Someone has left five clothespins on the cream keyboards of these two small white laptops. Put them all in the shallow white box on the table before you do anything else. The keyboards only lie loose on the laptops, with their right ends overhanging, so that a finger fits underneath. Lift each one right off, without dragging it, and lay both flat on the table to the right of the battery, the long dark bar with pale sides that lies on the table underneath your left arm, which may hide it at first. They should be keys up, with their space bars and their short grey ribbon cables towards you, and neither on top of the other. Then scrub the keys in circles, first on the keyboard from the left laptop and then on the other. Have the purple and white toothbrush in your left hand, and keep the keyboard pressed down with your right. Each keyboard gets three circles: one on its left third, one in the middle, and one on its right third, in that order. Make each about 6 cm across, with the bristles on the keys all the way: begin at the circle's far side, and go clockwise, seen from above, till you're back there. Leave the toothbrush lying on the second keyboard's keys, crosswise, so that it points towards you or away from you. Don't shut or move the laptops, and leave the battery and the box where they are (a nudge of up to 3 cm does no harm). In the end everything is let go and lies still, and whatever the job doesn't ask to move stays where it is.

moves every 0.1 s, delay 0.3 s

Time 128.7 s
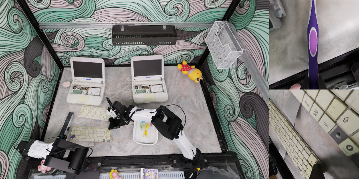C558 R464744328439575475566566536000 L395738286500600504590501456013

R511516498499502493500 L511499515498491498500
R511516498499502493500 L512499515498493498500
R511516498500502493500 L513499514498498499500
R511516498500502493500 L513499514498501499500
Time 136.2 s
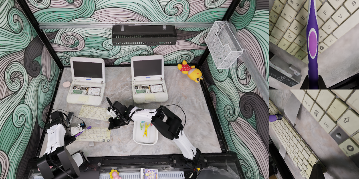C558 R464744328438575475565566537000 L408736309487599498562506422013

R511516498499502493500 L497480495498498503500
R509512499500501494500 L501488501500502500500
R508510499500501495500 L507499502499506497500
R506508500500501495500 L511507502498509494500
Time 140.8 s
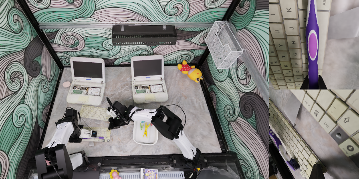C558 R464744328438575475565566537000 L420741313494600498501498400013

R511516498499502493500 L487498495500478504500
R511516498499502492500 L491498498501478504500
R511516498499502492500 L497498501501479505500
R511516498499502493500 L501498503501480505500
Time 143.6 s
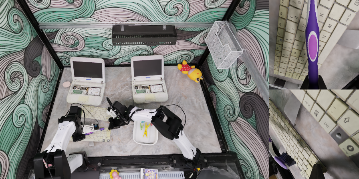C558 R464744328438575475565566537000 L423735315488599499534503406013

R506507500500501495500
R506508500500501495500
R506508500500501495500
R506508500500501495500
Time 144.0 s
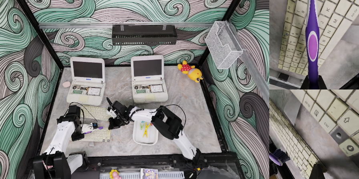C558 R464744328438575475565566537000 L421733315486599501535506406013

R505494500500501497500 L501501500498497497500
R503481500 L503501498496493494500
R504468501501501499534 L505503496493488489500
R505455501501500500534 L508505493490484485500
R515452502502501500518 L510506491489482483500
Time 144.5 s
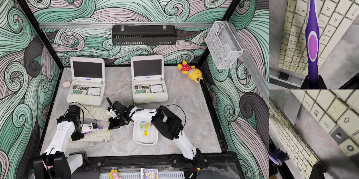C558 R464743328439575475566566537000 L421733315486599500536505407013

R522450502 L513505490488481482500
R525443505503500505500 L514504489488481481500
R526437508504500508500 L515504489488481481500
R525437507505499509500 L516504489488481480500
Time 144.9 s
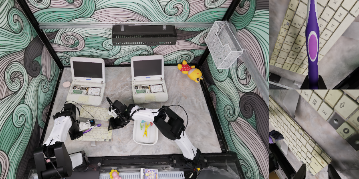C558 R468740326444578473570562535033 L420733314497600491550494414013

R524440504504498509500 L517503489488481480500
R513450501503497509500 L517502489488480480500
R503459499502497509500 L517501489488480480500
R495467498502497509500 L517501489487480479500
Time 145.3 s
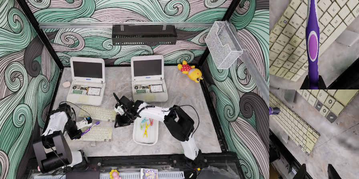C558 R479732328445580475572560534033 L422735312515597482563477426013

R493469498502498509500 L518500489487480479500
R492468499502498510500 L518500490487480479500
R491467500503498510500 L519498490487480479500
R491469501503499509500 L518498490487480479500
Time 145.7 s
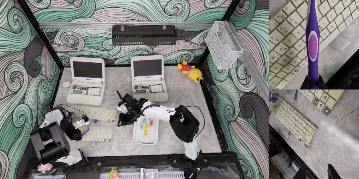C558 R483728329445580475572560535033 L423736310534591478571460443013

R493476502503499507500 L518497490487480478500
R494486502502500505500 L518496490487479478500
R495494503 L519495491487479478500
R496498503 L520494492488482480500
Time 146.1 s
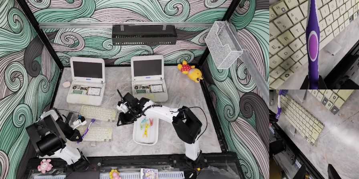C558 R482723328442577475568564536033 L425737308552582477573443462013

R497498503 L521493492488484481500
R498499503 L522493491488486482500
R499499502 L522492490488486481500
L521497490489486482500
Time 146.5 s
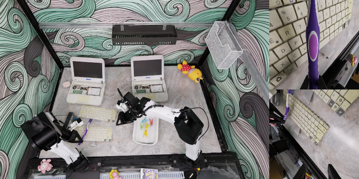C558 R481721328439576475566565537033 L426738307567572481569430481013

L519501491490487483500
L518506492492490486500
L516511495494493490500
L514508496496495492500
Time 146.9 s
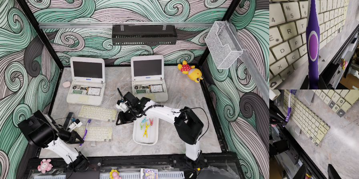C558 R481720328439575476566565538033 L428739306576563485563423493013

L513503496497496493500
L512499496497497494514
L512499495497497494500
L512498495497497494495
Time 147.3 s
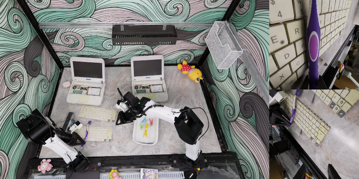C558 R481720328439575476566566537033 L429742305580559487559419499013

L509502495497498496495
L508501496497498496495
L506498497498499496500
L504499498499500498495
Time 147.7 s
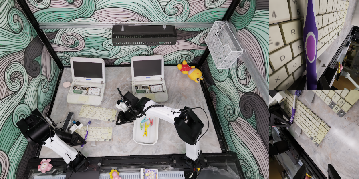C558 R481720328439575476566566537033 L431742305581557488558418500019

L503499498
L503499498
L503499498
L503499498
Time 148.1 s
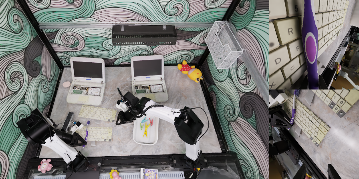C558 R481720328439575476566566537033 L432742305582556488556417502015

L503499498
L506494498499501498512
L508490498499501498512
L507490498499501498507
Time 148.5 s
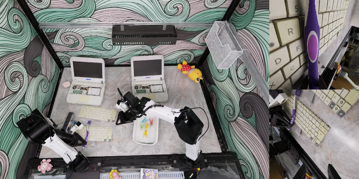C558 R481720328439575476566566537033 L432742305582556488556417502014

L504493498
L492489501500502501500
L481485503501502502500
L482486504501502502500
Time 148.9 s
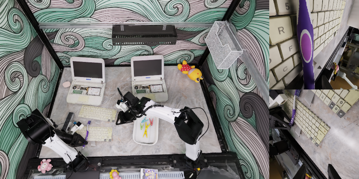C558 R481720329439575476566565537033 L433741304583554489555416503025

L481482504502503506500
L485478501502504509500
L487479500502504508500
L488477502503503512500
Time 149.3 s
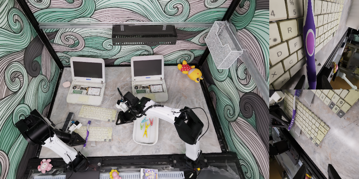C558 R481720329439575476566565537033 L430740306583554490555416503025

L490478502502503513500
L492478502501502515500
L493479501501502514500
L495484500499502510500
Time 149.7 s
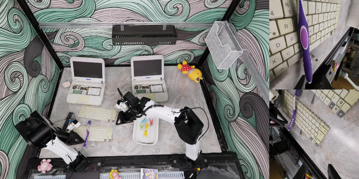C558 R481720329439575476566565537033 L428736306580559490560420500025

L495486500499502509500
L495486500499502509500
L494484501501503511500
L494483502502502512500
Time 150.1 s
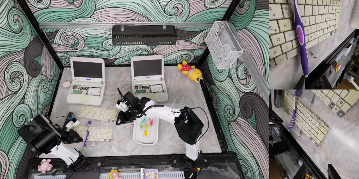C558 R481720329439575476566565537033 L427732306574567491567426500025

L494485502501502511500
L494488501501502509500
L494491501500502507500
L493492501501502506500
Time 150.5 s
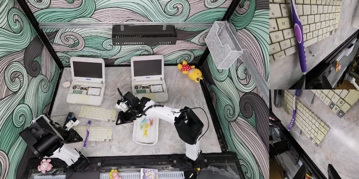C558 R481720329439575476566565537033 L428730307570571491571429499025

L493492502501502506500
L493492502501502506500
L494493502502502505500
L496495502501501503500
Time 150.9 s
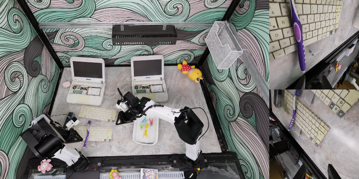C558 R481720329439575476566565537033 L428729306569572491572431500025

L498498500
hold
hold
hold
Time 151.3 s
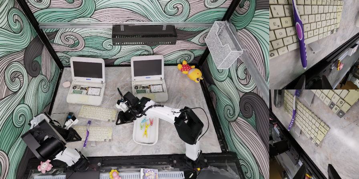C558 R481720329439575476566565537033 L426727307566575490575434498025

hold
hold
hold
hold
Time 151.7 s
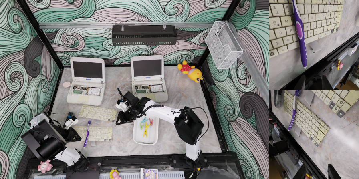C558 R481720329439575476566565537033 L426727307565575490575434498025

hold
hold
hold
hold
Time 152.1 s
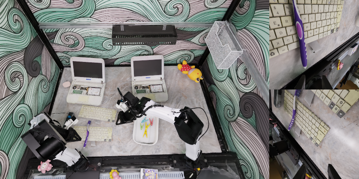C558 R481720329439575476566565537033 L426727307565575490575434498025

hold
hold
hold
hold
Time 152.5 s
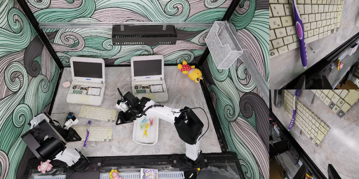C558 R481720329439575476566565537033 L426727307565575490575434498025

done
